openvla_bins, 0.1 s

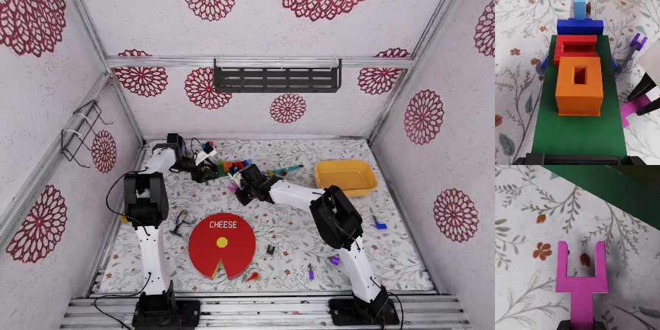R -29 114 1004, -44 16 89, 71 -54 45, 13. L -137 23 991, 81 22 55, 29 66 -69, 60. Camera 885, 0 -64 -77

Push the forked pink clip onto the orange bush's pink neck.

127 127 127 129 128 128 0 141 139 121 128 130 129 141
